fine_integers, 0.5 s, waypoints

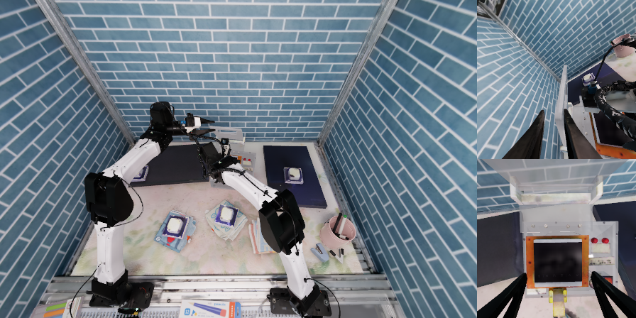R 475 -23 158, 72 -8 -69, -10 -99 1, 93. L 529 29 328, 18 -98 -5, -76 -11 -64, 29. Camera -30 -91 800, 64 1 -77, 3 -100 1
47478,-2311,15829,28450,-1401,12109,9283,52916,2853,32788,10033,-17218,17835,2863

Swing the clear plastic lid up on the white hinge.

48685,-2405,14283,28300,-1526,12227,9380,53356,3611,34650,9597,-17472,18825,4762
